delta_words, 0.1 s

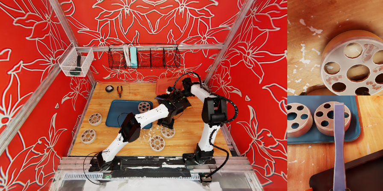R 182 733 555, -75 65 8, 11 0 99, 12. L 134 789 359, 0 100 -1, 93 0 -37, 59. Camera 865, -2 77 64, 100 2 0

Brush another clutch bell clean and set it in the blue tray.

R tipaway 0 close 12 L right 1 down 18 away 2 tipaway 1 tipright 1 open 1
